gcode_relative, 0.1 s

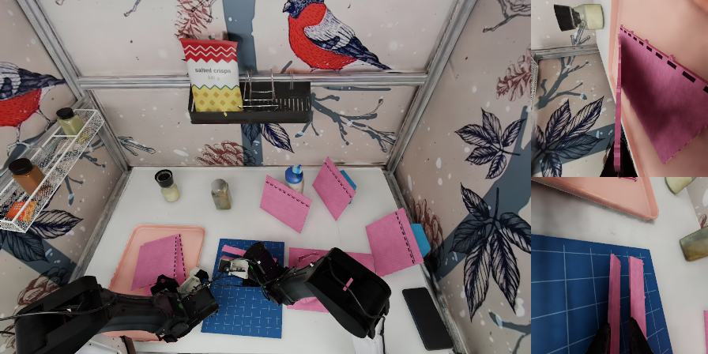R 306 46 25, 54 57 -61, 81 -17 56, 19. L 224 274 67, 75 58 -31, -29 -13 -95, 2. Camera -86 -64 875, 67 4 -74, 4 -100 -2

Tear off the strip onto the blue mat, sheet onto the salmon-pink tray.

T1 G91 G1 X-7.6 Y-2.3 Z9.7 A-0.3 B0.2 C0.0 S19.8
T2 G91 G1 X0.2 Y-0.3 Z-1.1 A0.0 B0.0 C0.0 S26.2
